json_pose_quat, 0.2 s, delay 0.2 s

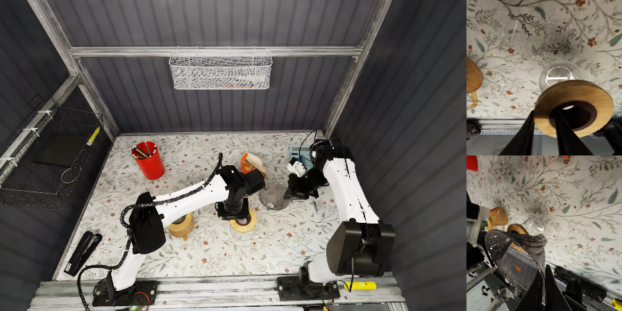R 247 -249 195, 1 48 -88, 0 -88 -48, 4. L 211 -59 118, 0 1 -100, 0 -100 -1, 29. Camera -127 -57 884, 63 -1 -77, -3 -100 -1
{"right": {"position": [0.247, -0.249, 0.195], "rotation": [0.249, -0.968, 0.000, -0.008], "gripper": 0.004}, "left": {"position": [0.211, -0.059, 0.118], "rotation": [0.006, -1.000, -0.001, 0.000], "gripper": 0.029}}

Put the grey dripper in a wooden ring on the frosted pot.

{"right": {"gripper": 0.000}, "left": {"position": [0.214, -0.062, 0.106], "rotation": [-0.002, -1.000, 0.000, -0.001], "gripper": 0.000}}
